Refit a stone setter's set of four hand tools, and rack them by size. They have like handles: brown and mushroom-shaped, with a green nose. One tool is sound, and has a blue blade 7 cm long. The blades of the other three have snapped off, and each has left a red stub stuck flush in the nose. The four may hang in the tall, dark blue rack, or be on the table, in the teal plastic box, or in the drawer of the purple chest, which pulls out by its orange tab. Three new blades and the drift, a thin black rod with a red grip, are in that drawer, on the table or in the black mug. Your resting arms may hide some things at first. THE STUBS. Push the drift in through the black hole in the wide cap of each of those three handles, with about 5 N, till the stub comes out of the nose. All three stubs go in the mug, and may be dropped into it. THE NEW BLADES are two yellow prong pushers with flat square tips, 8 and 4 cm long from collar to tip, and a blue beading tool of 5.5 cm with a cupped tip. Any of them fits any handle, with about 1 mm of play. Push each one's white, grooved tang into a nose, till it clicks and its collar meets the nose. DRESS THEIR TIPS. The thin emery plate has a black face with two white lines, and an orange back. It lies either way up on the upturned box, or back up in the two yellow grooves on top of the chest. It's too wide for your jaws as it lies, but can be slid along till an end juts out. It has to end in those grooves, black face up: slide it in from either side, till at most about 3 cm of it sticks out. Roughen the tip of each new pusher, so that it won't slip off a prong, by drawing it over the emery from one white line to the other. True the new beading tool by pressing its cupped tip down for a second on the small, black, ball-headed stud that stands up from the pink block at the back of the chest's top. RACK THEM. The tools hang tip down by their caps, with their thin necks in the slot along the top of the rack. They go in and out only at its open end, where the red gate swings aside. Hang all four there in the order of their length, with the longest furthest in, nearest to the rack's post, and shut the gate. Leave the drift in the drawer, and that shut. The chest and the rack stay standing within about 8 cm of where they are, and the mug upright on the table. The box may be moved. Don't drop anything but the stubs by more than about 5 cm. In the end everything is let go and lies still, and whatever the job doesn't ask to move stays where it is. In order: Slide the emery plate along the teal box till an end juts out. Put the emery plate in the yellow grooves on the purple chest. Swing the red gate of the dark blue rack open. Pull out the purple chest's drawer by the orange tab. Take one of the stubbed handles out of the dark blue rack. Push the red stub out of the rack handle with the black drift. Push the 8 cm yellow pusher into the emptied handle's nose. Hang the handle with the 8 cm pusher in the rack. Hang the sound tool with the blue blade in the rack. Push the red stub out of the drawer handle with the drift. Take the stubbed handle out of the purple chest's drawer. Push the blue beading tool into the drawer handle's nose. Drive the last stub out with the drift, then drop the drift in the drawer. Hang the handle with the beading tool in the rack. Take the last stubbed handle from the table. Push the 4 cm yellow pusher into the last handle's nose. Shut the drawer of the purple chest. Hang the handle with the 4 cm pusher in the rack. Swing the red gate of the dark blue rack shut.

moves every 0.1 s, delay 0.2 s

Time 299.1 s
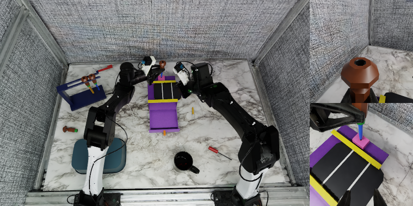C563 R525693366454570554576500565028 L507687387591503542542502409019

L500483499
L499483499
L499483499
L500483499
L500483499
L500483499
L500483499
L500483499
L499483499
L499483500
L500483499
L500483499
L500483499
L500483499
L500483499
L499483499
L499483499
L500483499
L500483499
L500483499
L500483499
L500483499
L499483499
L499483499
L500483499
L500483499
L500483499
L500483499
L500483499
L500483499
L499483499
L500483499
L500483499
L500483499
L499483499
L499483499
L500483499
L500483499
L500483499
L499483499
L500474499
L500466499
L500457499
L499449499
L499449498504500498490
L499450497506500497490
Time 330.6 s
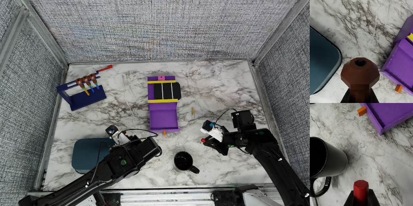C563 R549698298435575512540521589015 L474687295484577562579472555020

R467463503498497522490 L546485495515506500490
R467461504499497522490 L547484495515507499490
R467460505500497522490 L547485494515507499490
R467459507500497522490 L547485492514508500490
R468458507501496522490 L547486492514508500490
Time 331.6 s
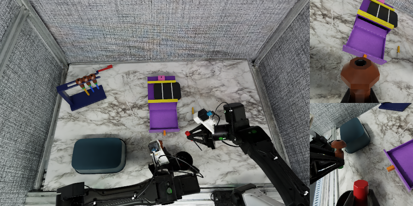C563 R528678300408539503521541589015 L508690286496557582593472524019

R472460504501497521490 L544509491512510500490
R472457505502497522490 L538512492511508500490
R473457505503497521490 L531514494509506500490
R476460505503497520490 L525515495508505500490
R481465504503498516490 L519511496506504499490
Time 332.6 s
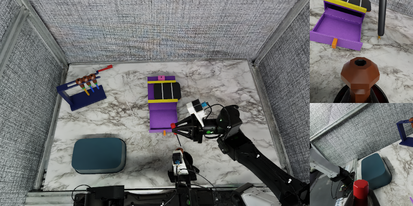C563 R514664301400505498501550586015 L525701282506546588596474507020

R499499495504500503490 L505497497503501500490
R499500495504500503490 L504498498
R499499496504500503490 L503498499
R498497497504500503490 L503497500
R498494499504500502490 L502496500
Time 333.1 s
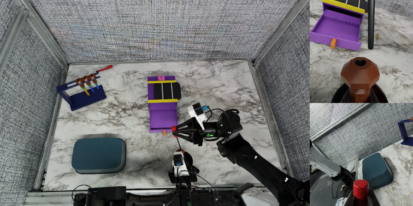C563 R514667299400503498499550586015 L525701282507544589597474506020

R498494500504500502490 L502497500
R498495500503500502490 L502498500
R498495500503500502490
R498496500
R499497500
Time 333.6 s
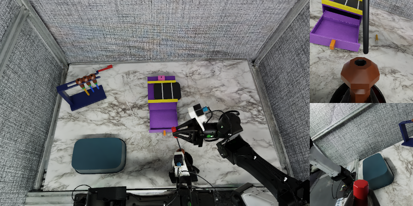C563 R514666299400501497498549587015 L526700282507544590596474505020

hold
hold
hold
hold
hold
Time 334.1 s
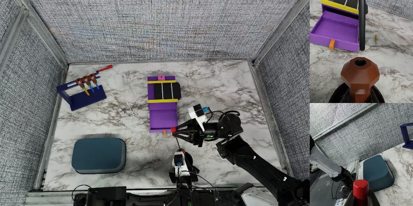C563 R514665298400500497497547588015 L526700282507544590596474505020

R500504501
R500508500
R501507500
R502508499
R502506498
R502505498
R503506498
R503506498
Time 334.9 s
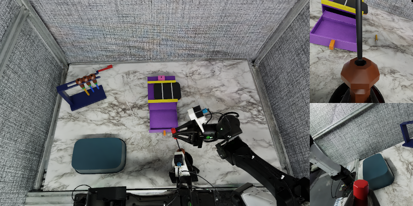C563 R514668298400501497497548588015 L526700282507544590596474505020

R503506498
R502504499
R502502500
R502501501
R502501501
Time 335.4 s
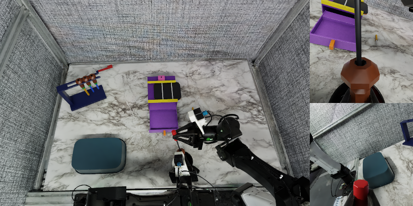C563 R515670297400500497497547588015 L526700282507544590596474505020

R502501501
R502502501
R501502501
hold
hold
hold
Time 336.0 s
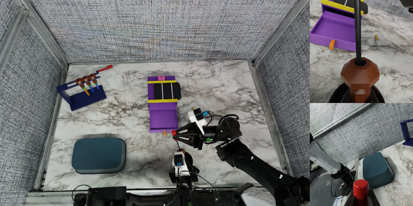C563 R515670297400500497497547588015 L526700282507544590596474505020

hold
R503507496
R506514492501501501490
R509519489
R510518489502501503490
R507511492502500503490 L499497502501500499490
R503506494501499502490 L499494504501499499490
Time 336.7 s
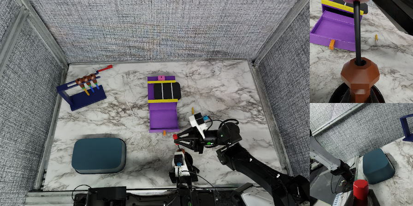C563 R517677293400501498498549587015 L526700282507544590596474505020

R501501495501498501490 L498491505503498498490
R500504495498498499490 L498488506503498497490
R500507494497497499490 L498486506504498497490
R500510493496497498490 L498484506505498497490
R501511493495497498490 L498483507505497496490
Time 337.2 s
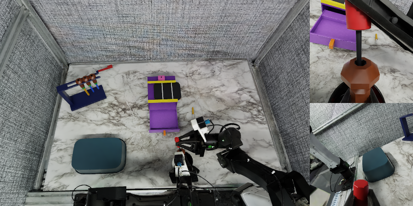C563 R518679292400499498498548588016 L526701282507544589596474505020

R501513493494497497490 L498482507505497496490
R501513494494498497490 L498484506505498496490
R502513494495498497490 L498485505504498497490
R503513494496498498490 L499488504504498498490
R503513494497499498490 L499490503503499498490
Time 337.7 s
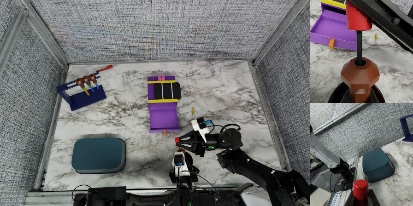C563 R518679292400498498498547588016 L526701282507545589596474505020

R502512494497499498490 L499490503504499498490
R502512495497499499490 L499492502503499498490
R503512496498499499490 L499494502503499499490
R503512496499500499490 L499496501503499500490
R502511497 L498495502504499500490
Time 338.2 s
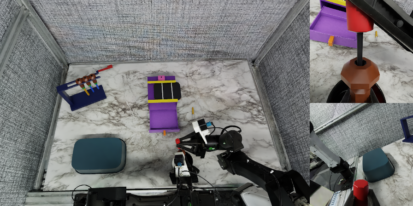C563 R519679291400497498497545589016 L527702281508547588596474505020

R502509497 L498493503504499499490
R501508498 L498492504504499499490
R501508499 L498492504504499499490
R501508499 L497492504504499499490
R501508499 L497492504504498499490
R501507499 L497492504504498499490
R500507499 L497492504504498499490
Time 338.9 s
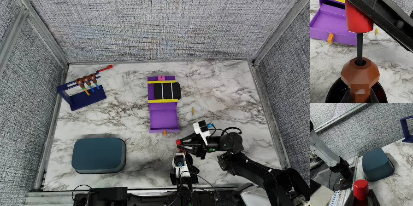C563 R519680291400497499497545589016 L527703280508548588597475504020

L498494503503499499490
R499494502 L499498501
R499494502
R499494502
R499494502
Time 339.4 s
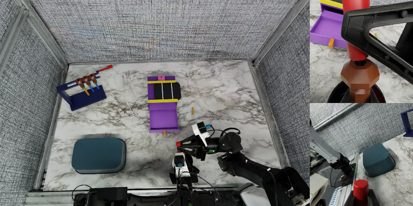C563 R520684289400499497497547588016 L526701281507544590597475504020

R499494502
R499494502
R500495502
R500496502 L500502498
R500496501 L500502498
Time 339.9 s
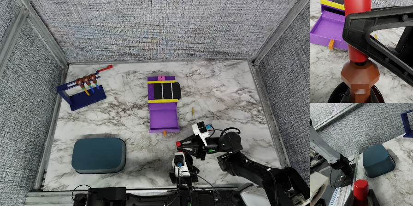C563 R519683290400499497497547588016 L526700282508543590596474505020

R500497501 L500502498
R500497501 L500503499
L500503499
L500502499
L500503499
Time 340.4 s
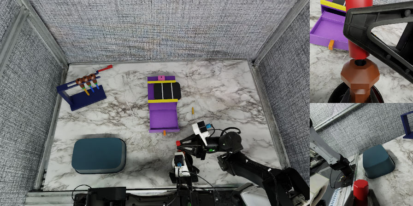C563 R519682290400499498497546589016 L526700282508543590596473505020

R499496501 L500504498
R499492503502500501490 L500505498498501501490
R497488504 L500506498
R497489505 L499506498
R497493503 L500505498
R498495503 L500505498
R498496503 L500504499
R497494504 L500504499
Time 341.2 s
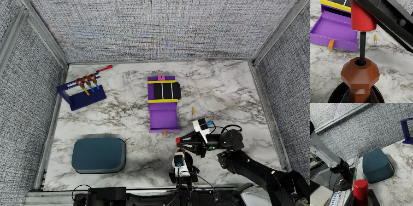C563 R519678292400497498497544590015 L526700282508543590596473505020

R497495503 L500504499
R498501500498499499490 L500502500
R499507497497498499490 L499498502500499500490
R499506497498498499490 L499498502
R499506497 L500498501
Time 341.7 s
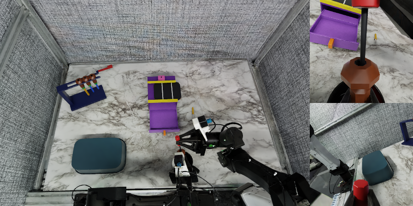C563 R518676293400497499497545590015 L526701281508544589596473505020

R499506497 L500498501
R499506497 L500498501
R499506497 L500498501
R499506497 L500498500
R499506497 L500498500
R499505497 L500498500
R500504497 L500497501
R500503498 L501497501
R500502498 L501497501
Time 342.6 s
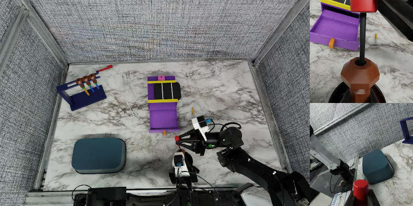C563 R518677293400498498497546589015 L526701281508544589596474505020

R500502499 L501498500
R500502499
hold
hold
hold
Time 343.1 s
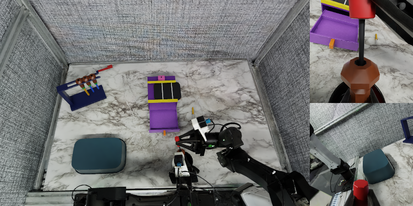C563 R518677293400498497497546589015 L526701281507544589596474505020

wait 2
R499492504 L501502499499501500490
R497484507502501501490 L502504498
R495477510 L502504498
R494471513 L501504498
R493468513 L500503499
R493469513 L500503500
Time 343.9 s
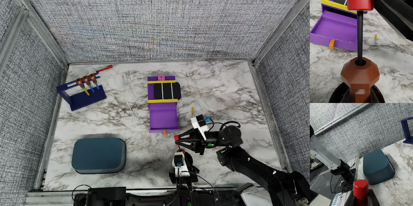C563 R517674294400498497496546589015 L526700281507544590596474505020

R493471514499501499490 L500501501
R493472515 L500500501500500500490
R492479517500502491490 L500494500
R491486518503501484490 L500488500
R490493519504501477490 L501488500
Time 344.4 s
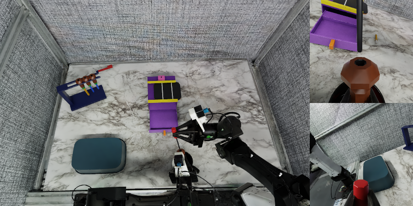C563 R513665299400499496496545589015 L526700281507544590596473505020

R492502517503501473490 L499491500
R493516515501501469490 L498495500
R493526515499501467490 L497496500
R496534513499501466490 L498496500
R498536510499501466490 L498496500
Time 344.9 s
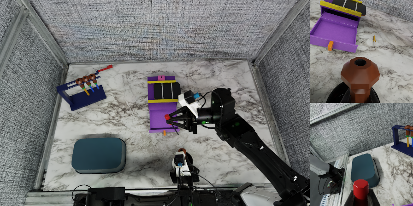C563 R507657309403524498507533594015 L527698282508543590596473505020

R500539510501501467490 L498497500
R500540511502501467490
R501545511503501469490
R502547513504501470490 L499502500
R505535509502501477490 L499502500
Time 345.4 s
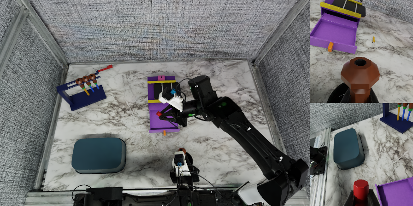C563 R502670316418558500517524596015 L527697282508543590596472505020

R505533510503501479490 L499502500
R503532511504501480490 L499502499
R500531511504500482490 L499502500
R499536512504500481490 L499502500
R500538513504501480490 L499502500
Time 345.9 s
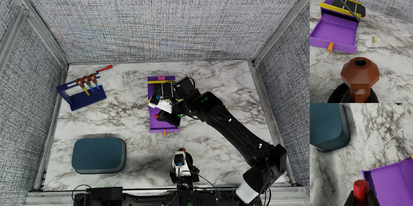C563 R500686320437577503522514597015 L526697282508543590596473505020

R501536514504501481490 L499502500
R500536513504501482490 L500502500
R502533512504501484490
R502529511503501486490
R502522510503501489490
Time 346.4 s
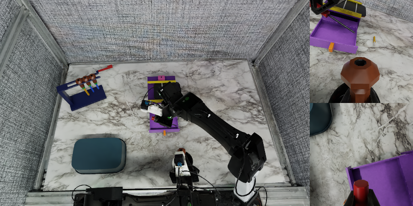C563 R498703324455589507523504597015 L526697282508543590596473505020

R502516508503501493490
R502512505502501496490
R501510504
R502513501
R503515499
